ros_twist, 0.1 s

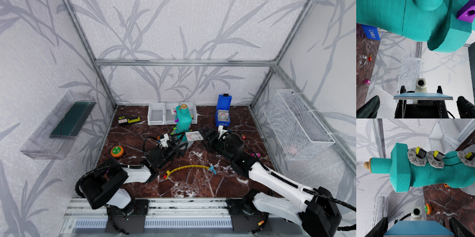R 289 -70 252, 73 64 -23, -9 -24 -97, 71. L 278 17 226, 68 -73 9, 10 21 97, 88. Camera -120 57 887, 63 -1 -77, 0 -100 1

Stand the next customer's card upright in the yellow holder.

right_twist: {linear: {x: 0.000, y: 0.000, z: 0.000}, angular: {x: 0.00, y: 0.00, z: 0.00}}
right_gripper: {position: 0.066}
left_twist: {linear: {x: 0.012, y: -0.016, z: 0.000}, angular: {x: 0.00, y: 0.00, z: 0.00}}
left_gripper: {position: 0.088}
